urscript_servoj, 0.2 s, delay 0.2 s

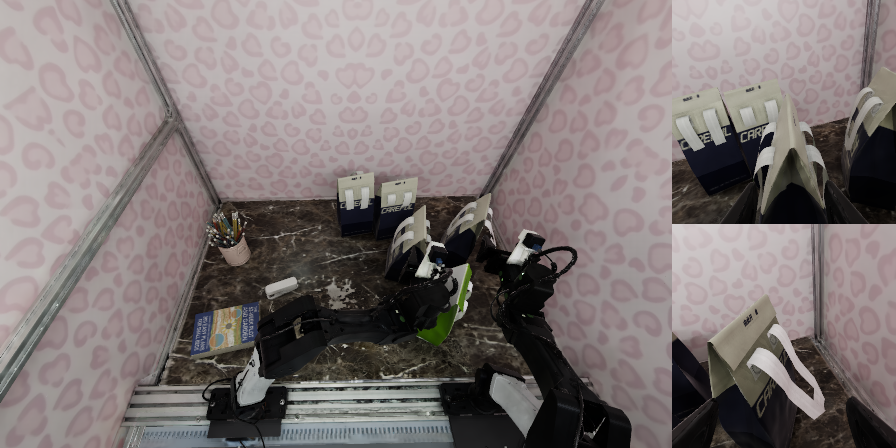R joints -19 55 22 29 -7 7, 339 -394 237, 98 -19 -8, -20 -97 -14, 89. L joints -73 116 81 34 -60 5, 300 -158 259, 98 -21 -3, -22 -97 -11, 46. Camera -103 70 877, 63 0 -77, -2 -100 -1
servoj([-0.3334, 0.9532, 0.3782, 0.5092, -0.1256, 0.1252]) # right
rq_move(0) # right
servoj([-1.2753, 2.0307, 1.4065, 0.5899, -1.0521, 0.0869]) # left
rq_move(122) # left

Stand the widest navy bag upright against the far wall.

servoj([-1.2016, 2.1058, 1.5605, 0.5241, -0.9796, 0.0906]) # left
rq_move(125) # left
